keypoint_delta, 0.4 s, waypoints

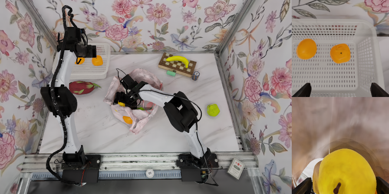R -151 873 393, -58 81 -6, 81 57 -8, 87. L -345 733 672, -1 78 62, 100 0 2, 85. Camera 931, -1 89 46, 100 1 0

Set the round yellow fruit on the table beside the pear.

R492515500513510492495494492 L500504502505501500495499500
